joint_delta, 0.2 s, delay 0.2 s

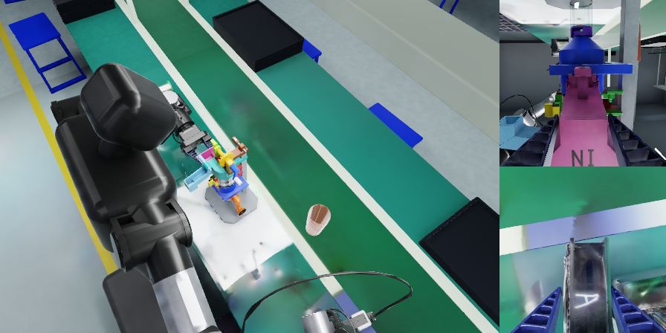R joints 7 -76 6 -78 -85 38 -98, 322 -605 109, 49 -9 -87, -17 -98 0, 50. L joints -3 31 5 -84 109 89 9, 276 130 186, 8 -96 -25, 100 8 0, 53. Camera 26 -536 1228, 29 45 -84, 83 -55 0

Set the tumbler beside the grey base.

R501501499502497498494474 L500500500500500500500501
